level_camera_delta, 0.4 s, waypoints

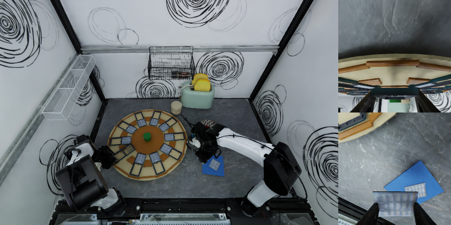R 182 787 344, -2 100 1, 76 0 65, 51. L -303 819 358, 36 87 32, -65 -1 76, 53. Camera 885, 0 77 64, 100 0 0

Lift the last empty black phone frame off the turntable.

R474496493498540498495 L569480496499525500489
